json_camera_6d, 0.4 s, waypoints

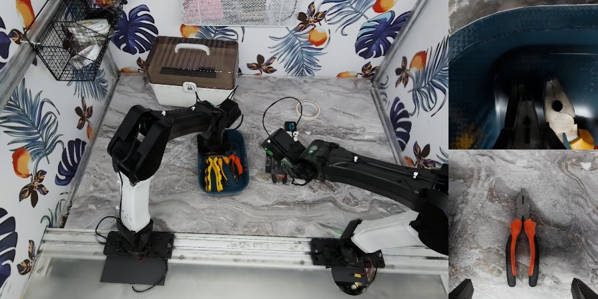R 186 34 828, 5 -4 100, 100 2 -4, 81. L -41 14 939, -6 41 91, 99 -6 10, 23. Camera 834, -1 -54 -84
{"right": {"position": [0.186, 0.034, 0.828], "rotation": [0.016, -0.999, -0.042, 0.999, 0.018, -0.044], "gripper": 0.081}, "left": {"position": [-0.041, 0.014, 0.939], "rotation": [-0.096, -0.909, 0.406, 0.993, -0.062, 0.098], "gripper": 0.023}}

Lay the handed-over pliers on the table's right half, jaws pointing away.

{"right": {"position": [0.181, 0.032, 0.823], "rotation": [0.064, -0.998, -0.027, 0.996, 0.063, 0.064], "gripper": 0.082}, "left": {"position": [-0.025, -0.032, 0.870], "rotation": [-0.107, -0.960, 0.260, 0.986, -0.136, -0.094], "gripper": 0.000}}
